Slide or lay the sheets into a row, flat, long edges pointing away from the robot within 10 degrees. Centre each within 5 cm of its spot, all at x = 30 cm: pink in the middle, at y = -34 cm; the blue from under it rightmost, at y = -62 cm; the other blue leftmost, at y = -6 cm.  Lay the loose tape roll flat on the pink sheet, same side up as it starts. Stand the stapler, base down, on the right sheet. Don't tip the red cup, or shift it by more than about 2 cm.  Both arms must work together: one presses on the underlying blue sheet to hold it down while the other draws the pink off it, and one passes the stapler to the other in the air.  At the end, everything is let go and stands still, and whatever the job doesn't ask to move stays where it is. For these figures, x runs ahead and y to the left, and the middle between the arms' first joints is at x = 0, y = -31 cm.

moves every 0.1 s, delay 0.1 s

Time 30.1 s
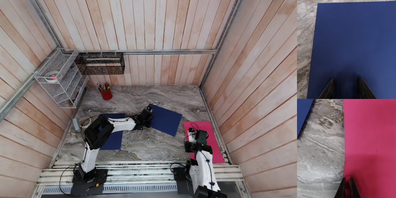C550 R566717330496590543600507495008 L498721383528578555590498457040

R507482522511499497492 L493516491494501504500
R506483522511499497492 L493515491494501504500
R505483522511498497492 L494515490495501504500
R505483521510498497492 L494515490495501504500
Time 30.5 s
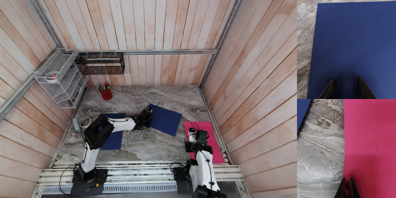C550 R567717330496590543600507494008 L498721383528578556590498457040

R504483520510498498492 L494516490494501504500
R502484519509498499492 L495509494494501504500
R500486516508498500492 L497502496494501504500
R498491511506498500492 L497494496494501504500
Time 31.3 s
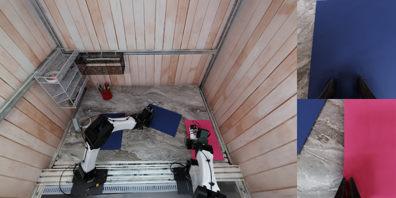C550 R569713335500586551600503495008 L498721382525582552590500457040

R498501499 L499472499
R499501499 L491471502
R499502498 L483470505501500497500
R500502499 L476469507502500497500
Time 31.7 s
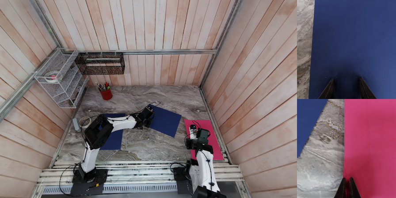C550 R569713335499586552600504495008 L496721381523584550590501457040

R500502498 L475469508503500497500
R500502498 L482468508504500496500
R500502498 L489468507505501496500
R500502498 L493467507505502495500
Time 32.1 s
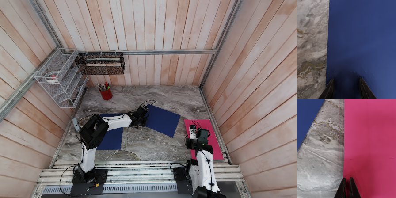C550 R569713335499586552600504495008 L487721382520585548591501459040

R500502498 L497467507505502495500
R500502498 L497467508506501495500
R499502498 L498467509506501494500
R499502499 L497466508506501494500
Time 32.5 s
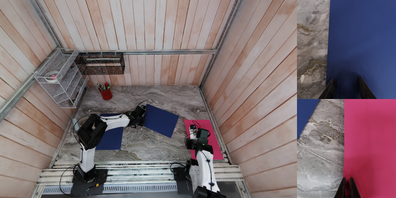C550 R569713335499586552600504496008 L484721382520586547591501459040

R499502498 L496466510506501494500
R500502498 L498466510507501494500
R500502498 L502466509507501494500
R500502498 L506466508507501494500
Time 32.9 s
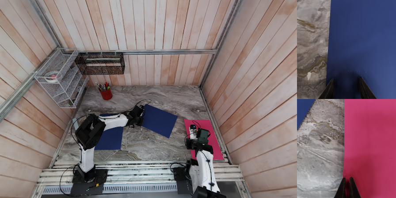C550 R569713335499586552600504496008 L481721382520586546591501459040

R499502499 L507465508507501494500
L507466508507501494500
L507466508507501494500
L506469508506501494500
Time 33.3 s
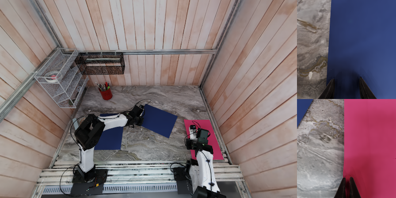C550 R569713335499586551600504496008 L481720382520586547591501459040

L505477507505501496500
L504488505503500498500
L502495504
L502497503
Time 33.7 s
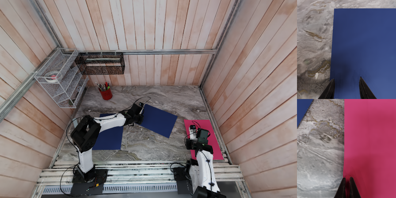C550 R568713335499586551600504496008 L482713384524583551591499458040

L502498503
L501499502
hold
hold
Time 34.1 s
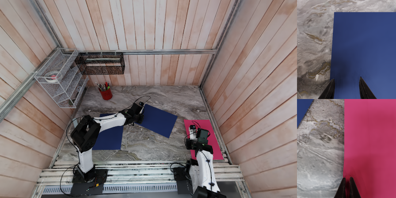C550 R568713335498586551600504496008 L483712384525582551591499458040

L499502500
L499502500
L499502500
L499502500
L499502500
L499502500
L499502500
L487505502500502500500
L477507504500503500500
L476508502499504500500
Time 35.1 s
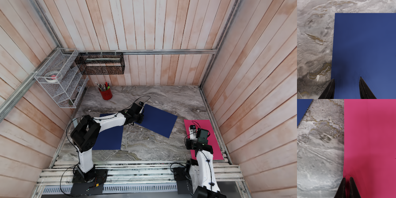C550 R568713335499586551600504496008 L482711385525582552591499458040

L482511498499504500500
L493508497500506498500
L497508496501506497500
L498509496500505497500
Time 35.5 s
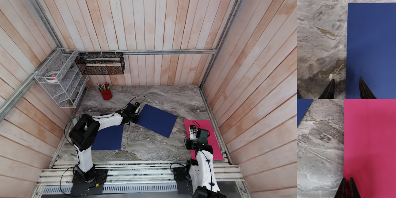C550 R568713335499586551600504495008 L474716387523583551591500458040

L498506497500504498500
L500507496500503498500
L501509495500503499500
L500513494499503499500
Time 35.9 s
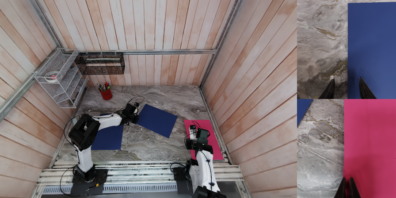C550 R568713335499586551600504495008 L474717388525582552590500456040

L500515494498503499500
L500518493498503500500
L499518493497502500500
L499518492497502501500
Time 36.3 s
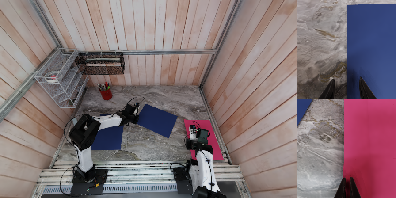C550 R568713335499586551600504495008 L474718388526580553590500456040

L499515492497502500500
L499514492497502500500
L499514491496502500500
L499514491496502501500
